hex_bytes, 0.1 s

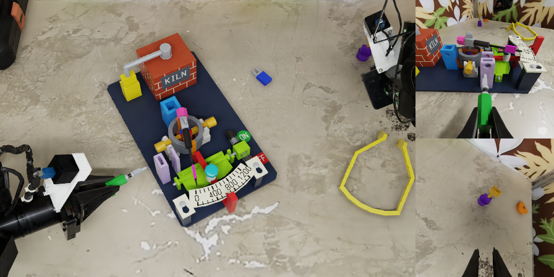R 336 605 455, 16 67 73, 87 -44 21, 18. L -147 636 242, 83 28 47, 50 -2 -87, 15. Camera 709, 2 89 46, 100 -2 0

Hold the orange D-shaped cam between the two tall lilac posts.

8258528817A57FB8C5CC48077FB801800800800FFF
